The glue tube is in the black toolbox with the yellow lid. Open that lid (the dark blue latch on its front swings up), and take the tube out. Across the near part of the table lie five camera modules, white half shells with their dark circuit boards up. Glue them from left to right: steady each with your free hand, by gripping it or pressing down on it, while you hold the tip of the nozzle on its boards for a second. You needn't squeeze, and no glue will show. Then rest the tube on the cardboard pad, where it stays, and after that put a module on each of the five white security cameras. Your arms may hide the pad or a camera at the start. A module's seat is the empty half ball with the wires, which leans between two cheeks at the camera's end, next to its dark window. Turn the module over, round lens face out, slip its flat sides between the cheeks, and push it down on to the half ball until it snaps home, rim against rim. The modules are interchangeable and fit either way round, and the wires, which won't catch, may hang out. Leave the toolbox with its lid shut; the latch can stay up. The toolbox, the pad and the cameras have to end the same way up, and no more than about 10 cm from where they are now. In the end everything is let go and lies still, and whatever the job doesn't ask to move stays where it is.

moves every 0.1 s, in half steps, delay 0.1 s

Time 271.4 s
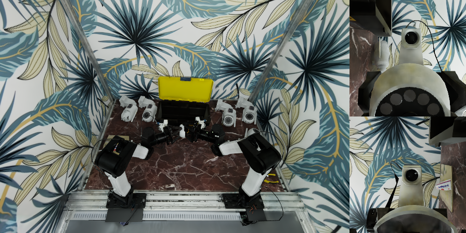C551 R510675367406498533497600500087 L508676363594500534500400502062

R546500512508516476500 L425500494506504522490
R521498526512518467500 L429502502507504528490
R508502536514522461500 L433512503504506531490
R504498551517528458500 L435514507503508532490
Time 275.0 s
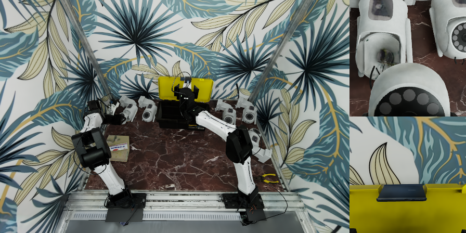C551 R516641423507508599600504493088 L411690397534574558593481470062

R493514502 L470510503498498506490
R496508502 L474508501498498503490
L477508500499498502490
L478510499
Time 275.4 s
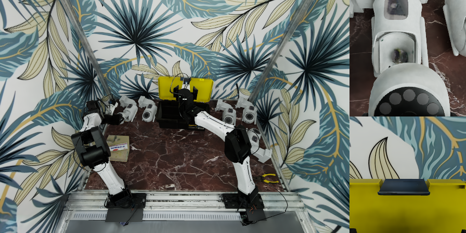C551 R515643423507509599600501492088 L406692398529575559595487470062

L480510497497498500490
L478512499
L482508497497498500490
L488504496
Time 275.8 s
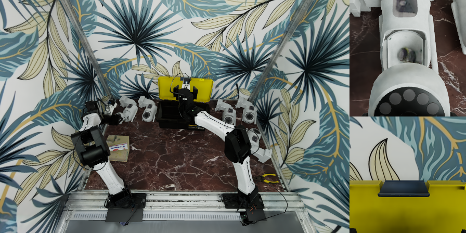C551 R515642423508509599600502492088 L404693399527576560595489471062

L492502494
L496502492
L496502492496498495490
L499502492496498495490
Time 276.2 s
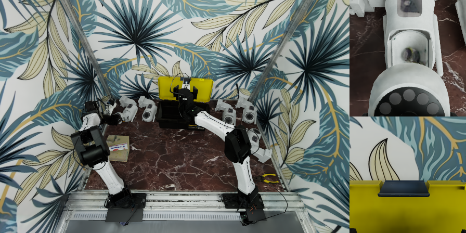C551 R515642423508509599600502492088 L402694399526576560595491471062

L502504494496500495490
L504504495496500495490
L505502496
L504500498
